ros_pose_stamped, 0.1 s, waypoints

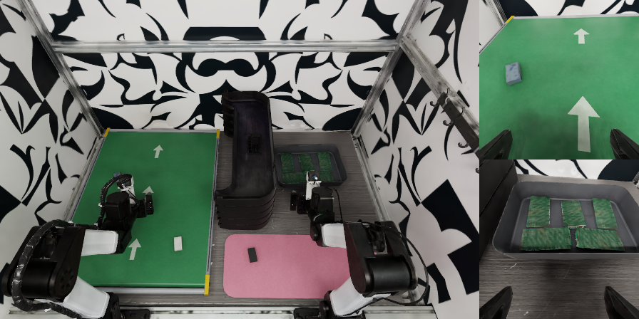R 394 -294 67, 84 -2 -54, 1 -100 6, 90. L 382 315 64, 86 12 -50, 11 -99 -5, 90. Camera -104 -43 911, 61 -1 -79, -1 -100 1
right_pose: {position: {x: 0.3938, y: -0.2938, z: 0.0667}, orientation: {x: 0.876, y: 0.019, z: 0.481, w: 0.025}}
right_gripper: {position: 0.0904}
left_pose: {position: {x: 0.3820, y: 0.3153, z: 0.0641}, orientation: {x: -0.865, y: -0.034, z: -0.499, w: 0.050}}
left_gripper: {position: 0.0904}

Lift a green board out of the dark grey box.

right_pose: {position: {x: 0.4347, y: -0.3013, z: 0.0759}, orientation: {x: 0.910, y: 0.022, z: 0.413, w: 0.018}}
left_pose: {position: {x: 0.4034, y: 0.3349, z: 0.0745}, orientation: {x: -0.890, y: -0.081, z: -0.446, w: 0.049}}
